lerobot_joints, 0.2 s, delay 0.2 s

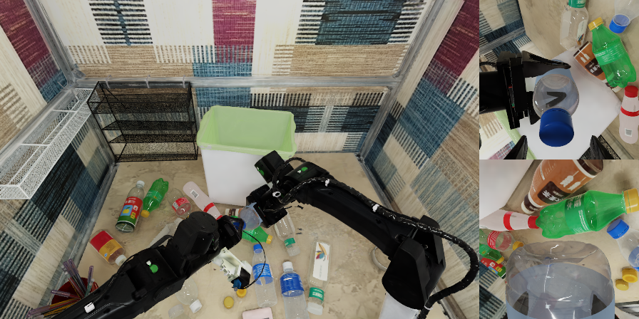R joints 38 105 96 -57 -12 92, 329 -13 175, 17 41 -90, -76 -53 -39, 54. L joints -50 61 50 -19 -9 111, 249 55 240, 66 -55 -51, -8 63 -77, 53. Camera -64 62 804, 70 -5 -71, -5 -100 1
{"right_j1.pos": 37.6, "right_j2.pos": 105.0, "right_j3.pos": 96.4, "right_j4.pos": -57.0, "right_j5.pos": -12.4, "right_j6.pos": 91.5, "right_grip.pos": 58, "left_j1.pos": -49.6, "left_j2.pos": 60.8, "left_j3.pos": 50.0, "left_j4.pos": -19.4, "left_j5.pos": -8.9, "left_j6.pos": 111.1, "left_grip.pos": 57}

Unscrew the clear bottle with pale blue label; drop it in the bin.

{"right_j1.pos": 37.6, "right_j2.pos": 105.0, "right_j3.pos": 96.4, "right_j4.pos": -57.0, "right_j5.pos": -12.4, "right_j6.pos": 91.5, "right_grip.pos": 15, "left_j1.pos": -49.0, "left_j2.pos": 64.0, "left_j3.pos": 50.0, "left_j4.pos": -15.8, "left_j5.pos": -8.3, "left_j6.pos": 111.5, "left_grip.pos": 58}
